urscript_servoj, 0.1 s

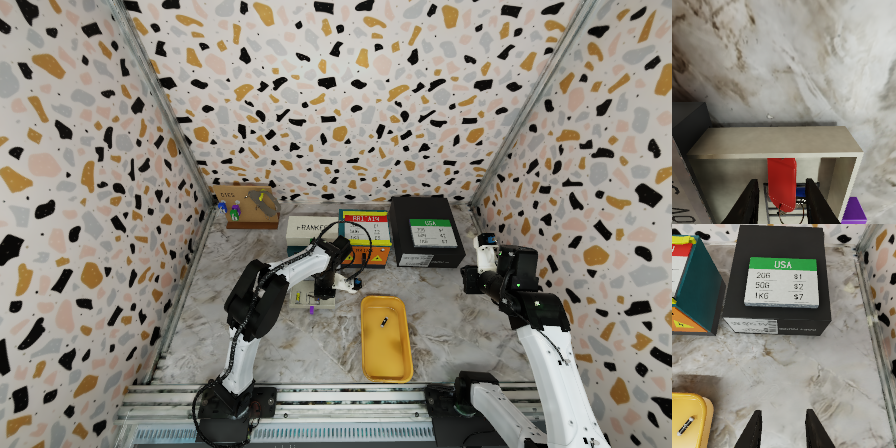R joints -4 53 60 -52 -2 -3, 269 -314 252, 71 0 -70, 0 -100 1, 30. L joints -37 119 87 -59 -1 54, 307 77 35, -1 2 -100, -100 2 1, 32. Camera -100 59 905, 63 -2 -78, -1 -100 2
servoj([-0.0722, 0.9239, 1.0459, -0.9030, -0.0435, -0.0503]) # right
rq_move(174) # right
servoj([-0.6482, 2.0729, 1.5154, -1.0357, -0.0115, 0.9459]) # left
rq_move(169) # left

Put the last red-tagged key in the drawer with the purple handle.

servoj([-0.6465, 2.0246, 1.6111, -1.1743, -0.0091, 0.9438]) # left
